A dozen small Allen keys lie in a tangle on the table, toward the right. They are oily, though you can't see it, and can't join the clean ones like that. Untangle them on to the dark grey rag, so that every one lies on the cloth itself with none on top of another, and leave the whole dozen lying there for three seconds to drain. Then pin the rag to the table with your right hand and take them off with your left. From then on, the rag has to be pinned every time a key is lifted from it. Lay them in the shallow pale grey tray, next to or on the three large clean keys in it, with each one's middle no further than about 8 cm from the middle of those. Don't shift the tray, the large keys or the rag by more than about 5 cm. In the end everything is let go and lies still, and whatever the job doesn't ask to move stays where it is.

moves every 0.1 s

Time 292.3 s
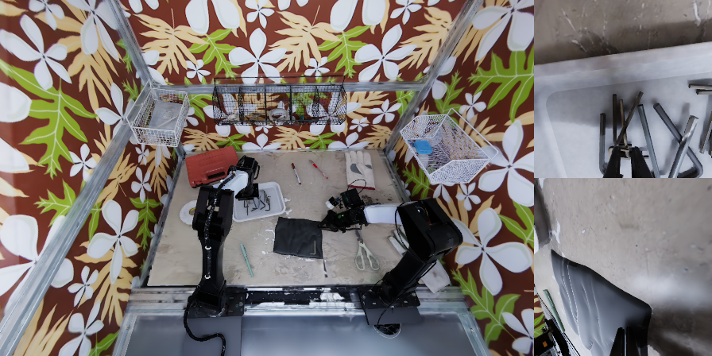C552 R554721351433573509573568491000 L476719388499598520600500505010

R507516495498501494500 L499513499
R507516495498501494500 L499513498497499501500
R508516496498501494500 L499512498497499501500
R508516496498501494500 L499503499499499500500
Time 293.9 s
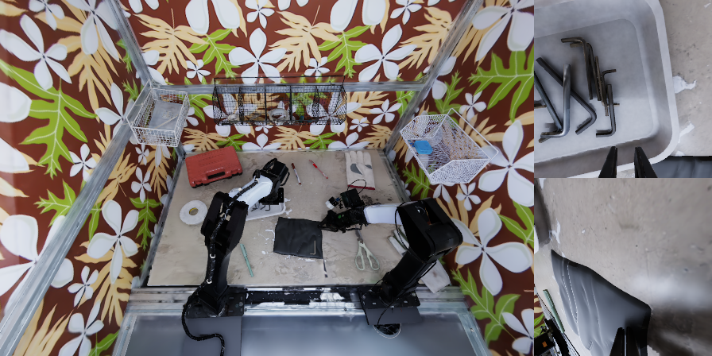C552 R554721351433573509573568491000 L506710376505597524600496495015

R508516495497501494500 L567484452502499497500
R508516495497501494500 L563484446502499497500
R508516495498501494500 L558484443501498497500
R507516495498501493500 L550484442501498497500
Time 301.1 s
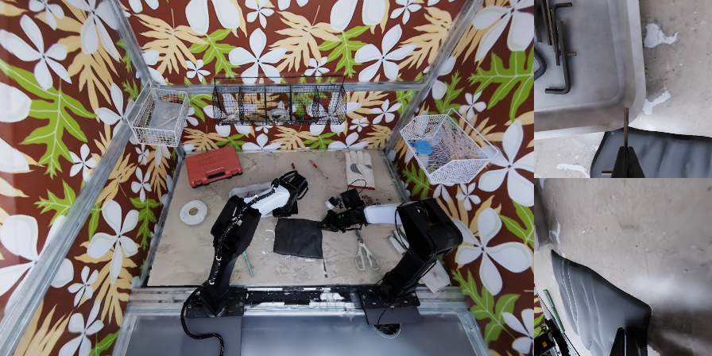C552 R554721351433573509573568491000 L512714367499598520600500506002

R507514496497501494500 L457481542506502497499
R507514497498501494500 L466487533505502498499
R507514496497501493500 L472493528504502498499
R507514496497501493500 L485497519503503499499
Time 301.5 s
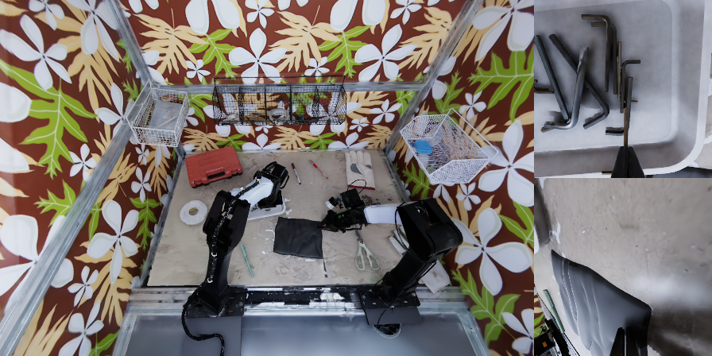C552 R554721351433573509573568491000 L499715376498598519600500509002

R507514496497501494500 L493499513502503499499
R507514497498501494500 L501495509503504499499
R507514497498501494500 L504489509504503498499
R507514496497501493500 L504485509505502498499
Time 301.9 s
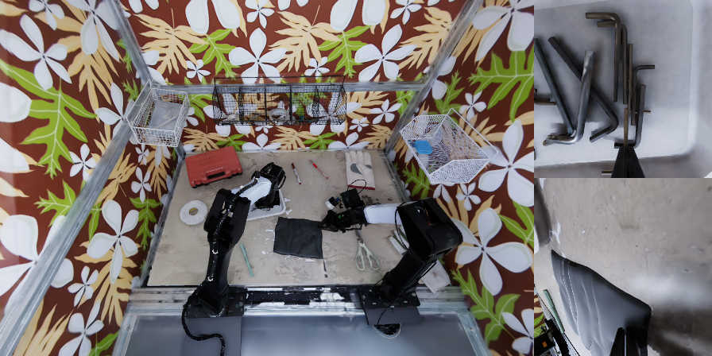C552 R554721351433573509573568491000 L497718376497599517600501507002

R507514497497501493500 L504485509505502498499
R507514496497501494500 L504485509505502498499
R507514497498501494500 L504485509505501498499
R507514496498501494500 L504485509505501498499
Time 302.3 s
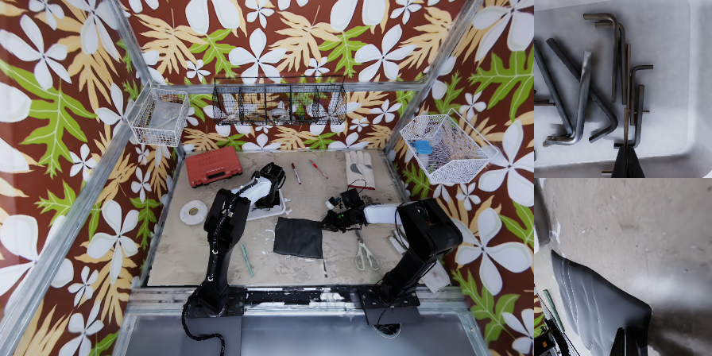C552 R554721351433573509573568491000 L497718377498598517600501506002

R507515496498501494500 L504485508505501498499
R507514496498501494500 L503487507504500498499
R507514496498501494500 L502489505503500499499
R507515496498501494500 L501490503
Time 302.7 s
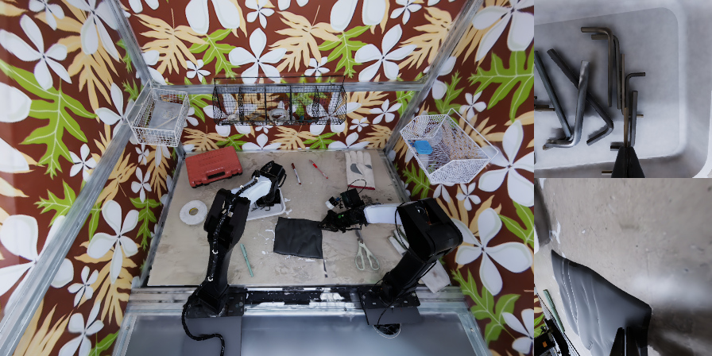C552 R554721351433573509573568491000 L498716378499598519600500505002

R507514496498501494500 L501491502
R507515496498501494500 L499494500
R507515496498501494500 L499498499
R507515496498501494500 L498501498
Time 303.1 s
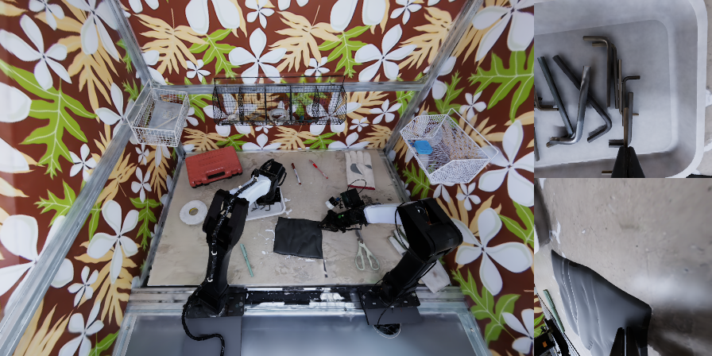C552 R554721351433573509573568491000 L499714379500598522600499505002

R507515496497501493500 L499502498
R507515496498501494500 L498502498
R507515496498501494500 L499502498
R507515496498501494500 L499502499
R507515496498501494500 L499502499
R507515496498501494500 L499502500
R507515496498501494500
R507515496498501494500
R507515496498501494500
R507515496498501494500
R507515496498501494500 L500506499
R507515496498501494500 L500511499498500500499
R507515496498501494500 L500516498497500501499
R507515496498501494500 L499521498496500501499
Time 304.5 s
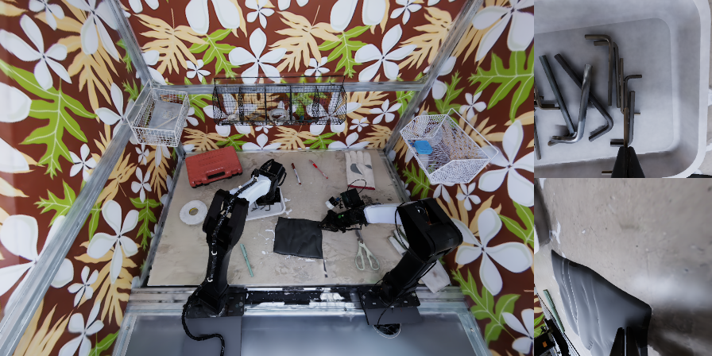C552 R554721351433573509573568491000 L498714379499598521600499505002

R507515496498501494500 L500524498496500501499
R507516496498501494500 L500525498496500502499
R507516496498501494500 L501521498497500501514
R507516496498501494500 L500516498497500501508
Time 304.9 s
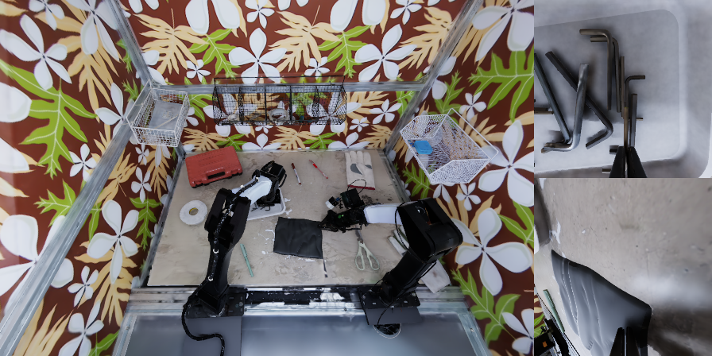C552 R554721351433573509573568491000 L498717379498598519600500505004

R507516496498501494500 L499514498498500501506
R507516496498501494500 L500514498
R508516496498501494500 L500514498
R508516495498501494500 L499514498
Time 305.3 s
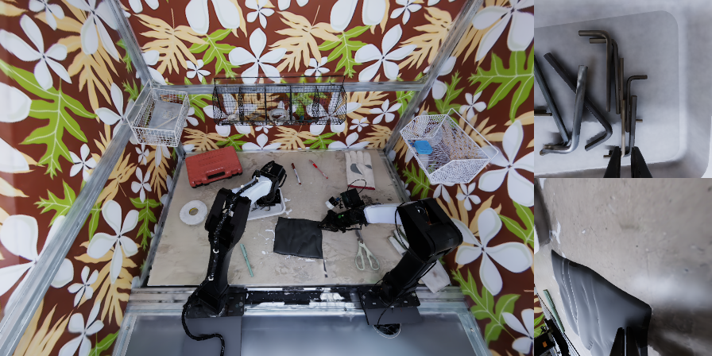C552 R554721351433573509573568491000 L498718379498598519600501505009

R508516495498501494500 L499512497
R507516495497501494500 L499502498499500500500
R507516495497501494500 L499492499501500499500
R507516495498501493500 L500476500504500498500
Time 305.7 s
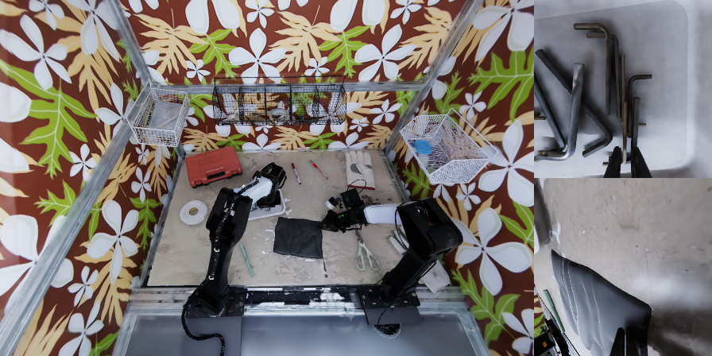C552 R554721351433573509573568491000 L498720379498598518600501505009

R508516495498501494500 L501463501507500497500
R508516495498501494500 L495449499509500496500
R508516495497501494500 L488438499511500495500
R508516495497501493500 L473441493510500496500
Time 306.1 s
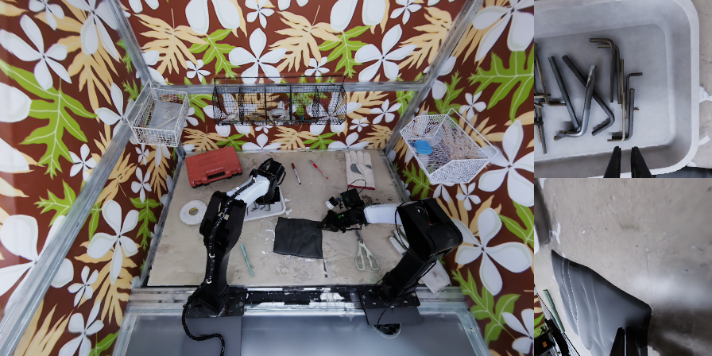C552 R554721351433573509573568491000 L497709379501597525600497505009

R507516495497501494500 L460450488508500498500
R507516495497501494500 L448468479503501500540
R508516495497501494500 L445480474499502502540
R508516495498501494500 L447487468496503502532
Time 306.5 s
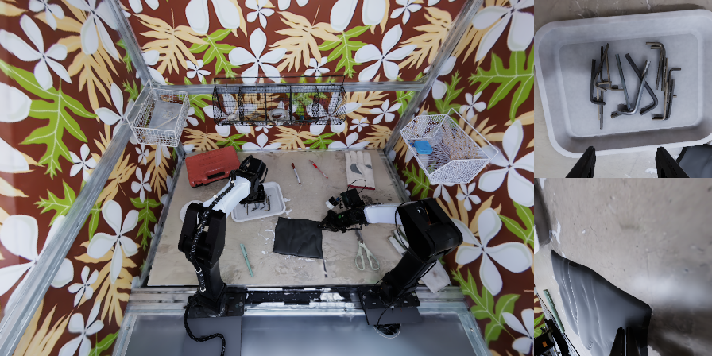C552 R554721351433573509573568491000 L482701375500596529600497509049

R508516495497501493500 L451489465494504502511
R507517495497501494500 L459489465493505501506
R508517495497501494500 L465489466493505500500
R508516495498501493500 L476491471494505499500
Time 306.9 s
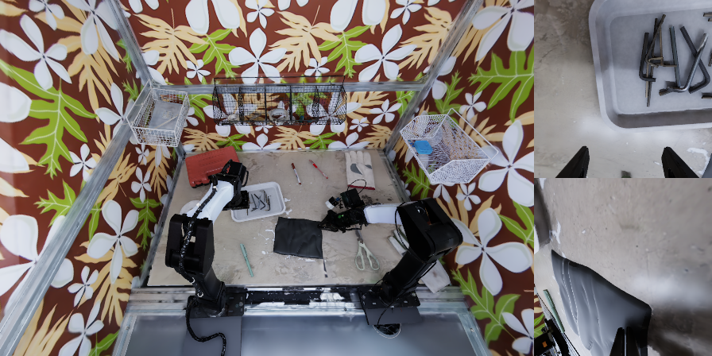C552 R554721351433573509573568491000 L465700365496598521600502509059

R508517495497501494500 L484492475495505499500
R508517495497501494500 L494492484497505498500
R508517495497501494500 L499492490499504498500
R507517494497501493500 L502491494500503498500
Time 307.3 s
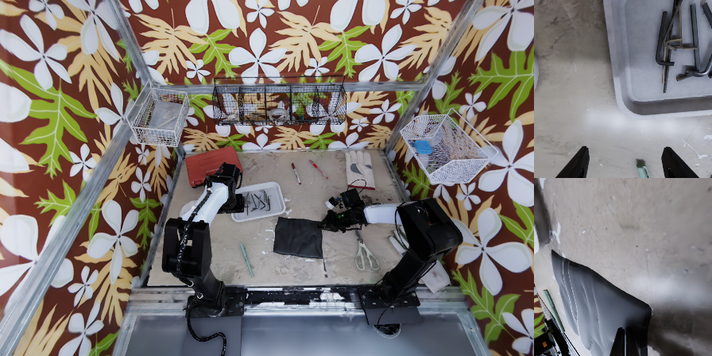C552 R554721351433573509573568491000 L461700361496599516600503507059

R507517494497501494500 L502491495501502498500
R508517495497501494500 L502491495501502498500
R508517495497501494500 L502491496502502498500
R508517495497501494500 L502492497
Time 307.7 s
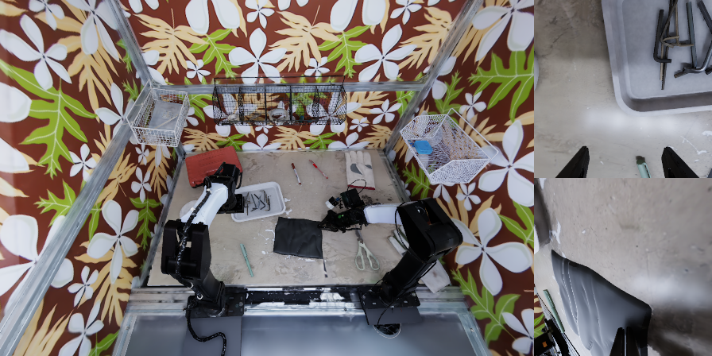C552 R554721351433573509573568491000 L461698361497598517600502505059

R507517494497501493500 L501495498
R507517494497501494500
R508517495497501494500
R508517495497501493500
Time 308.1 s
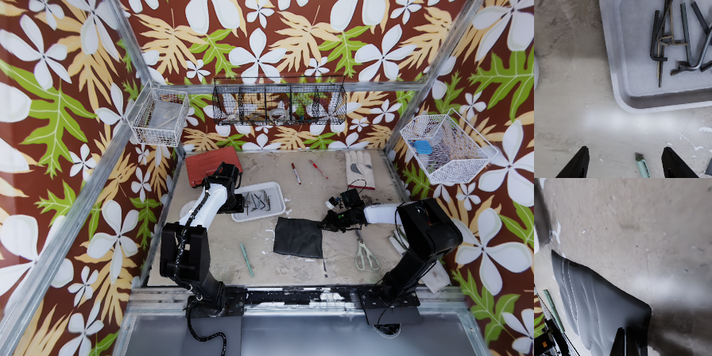C552 R554721351433573509573568491000 L462697360498598518600501505059

R508517495497501493500
R508517494497501494500
R508511495498501494500
R507505495499501495500
R507490496502501497500
R506476496504501499500
R507461498506501501500
R505449502509500505500
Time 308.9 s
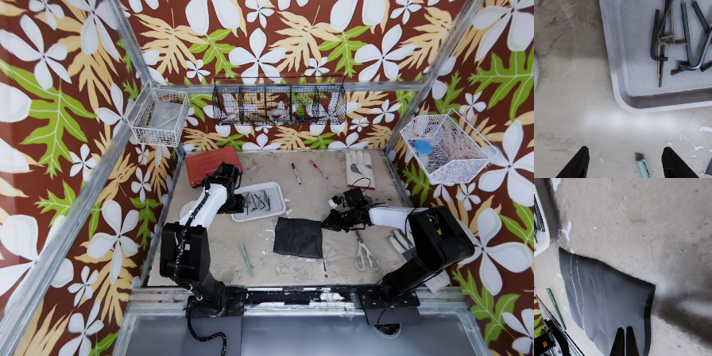C552 R556714350435575513574566491000 L462698360498598518600501505059

R511447505507499505500
R516447508505498504500
R520455508500497501540
R521465503495495499540
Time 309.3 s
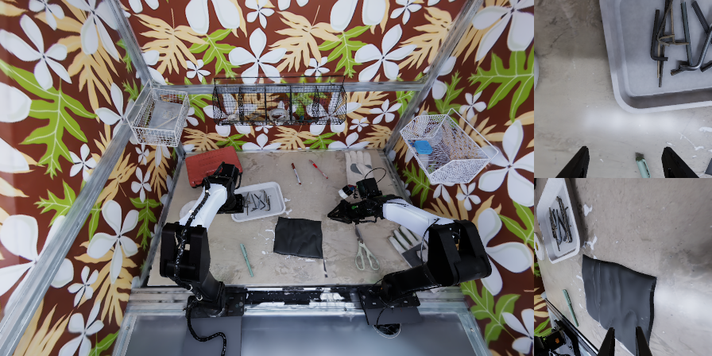C552 R564701354436575519575566492026 L462698360498598518600501505059

R517478497491494498540
R513488493489494498521
R505496491491495499513
R500497492494496501500
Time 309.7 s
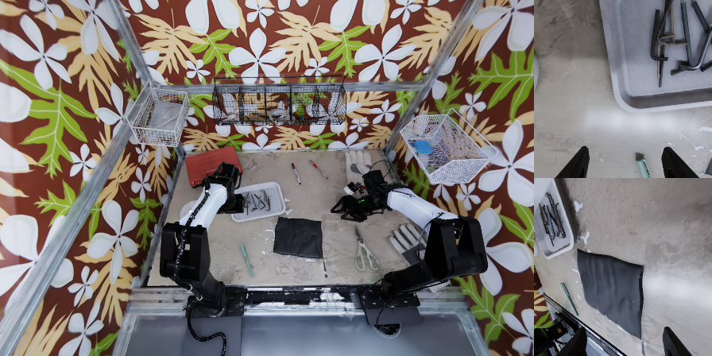C552 R569698354439579511578562488059 L462698360498598518600501505059

R497495497498497502500
R496494502501497503500
R496493505502498503500
R495493506503498503500
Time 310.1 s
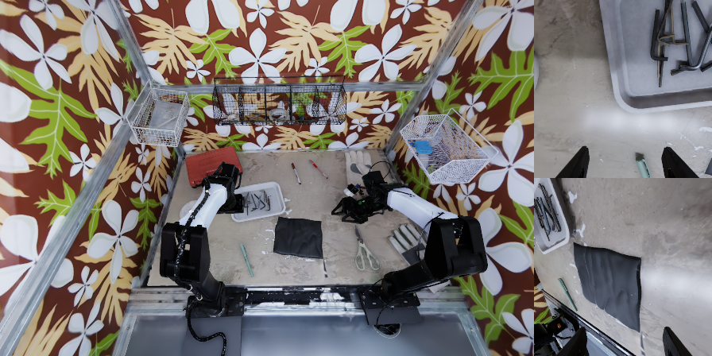C552 R569698352439579507578561487059 L462698360498598518600501505059

R496494506502499503500
R496495504501499503500
R497497502
R498498501
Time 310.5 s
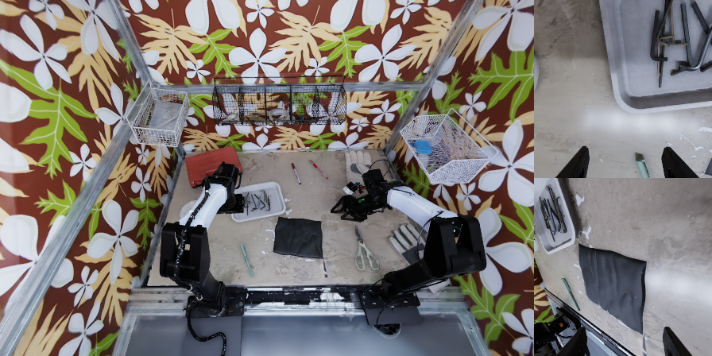C552 R568697353438578508577563488059 L462698360498598518600501505059

hold
hold
hold
hold
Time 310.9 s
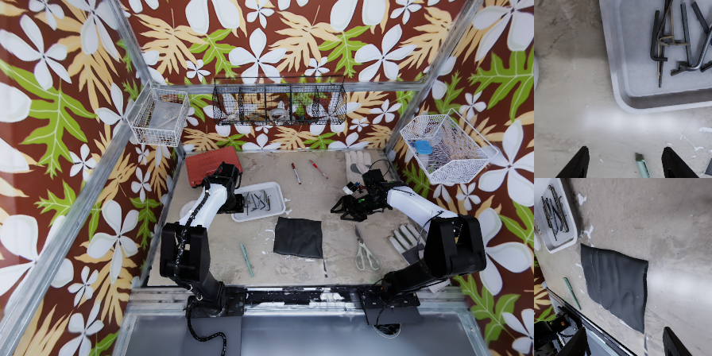C552 R568697353437577507577563488059 L462698360498598518600501505059

hold
hold
hold
hold
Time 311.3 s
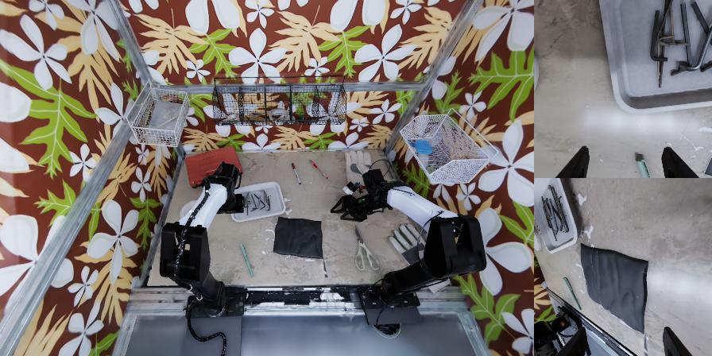C552 R568697353437577507577563488059 L462698360498598518600501505059

hold
hold
hold
hold
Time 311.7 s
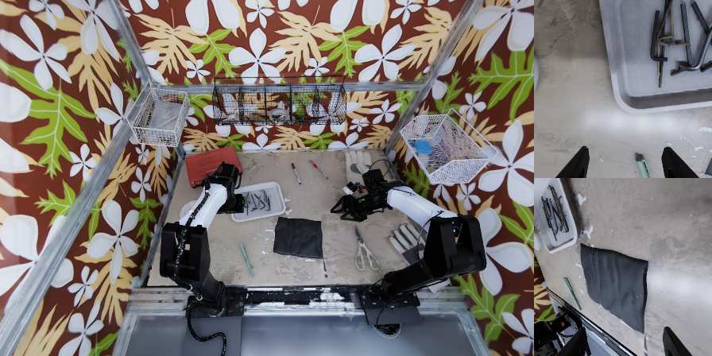C552 R568697353437577507577563488059 L462698360498598518600501505059

hold
hold
hold
hold
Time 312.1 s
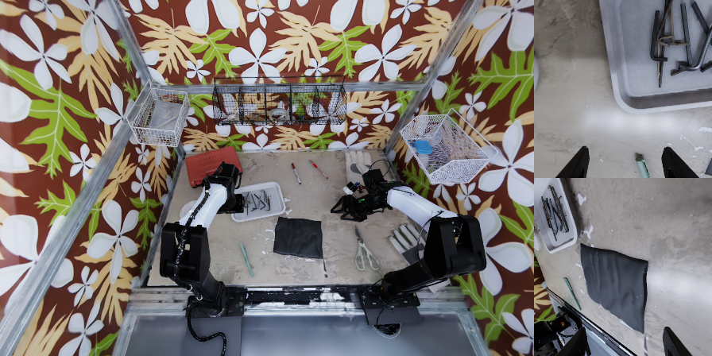C552 R568697353437577507577563488059 L462698360498598518600501505059

done
